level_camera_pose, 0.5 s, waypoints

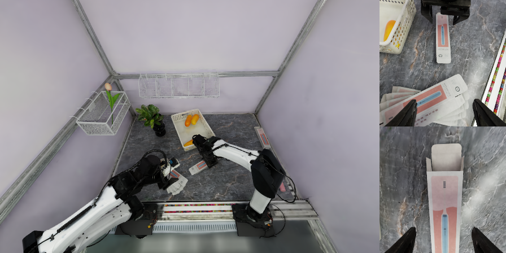R 116 725 320, 11 98 17, 49 10 -86, 73. L -91 632 201, 61 72 34, 49 0 -87, 67. Camera 791, 0 77 64, 100 0 0
R529681330511598517549510414073 L477658300561572534549500413067

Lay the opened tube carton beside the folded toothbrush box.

R529693331519598508551497414072 L477658300561572534549500413066
